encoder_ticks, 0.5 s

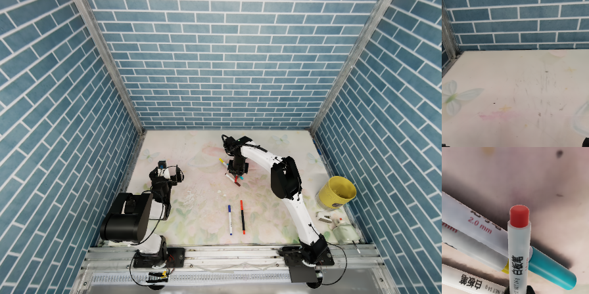R joints 35 140 122 -75 -3 48, 373 -34 27, -8 3 -100, -23 -97 -1, 9. L joints -2 89 13 65 -9 2, 369 318 116, 97 12 -19, 11 -99 -5, 90. Camera -129 68 877, 64 -2 -77, -1 -100 1
2443,3639,3436,1200,2012,2589,9,2027,3056,2196,2788,1945,2066,90

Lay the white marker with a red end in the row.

2495,3555,3402,1179,2023,2513,0,2027,3056,2196,2788,1945,2066,90
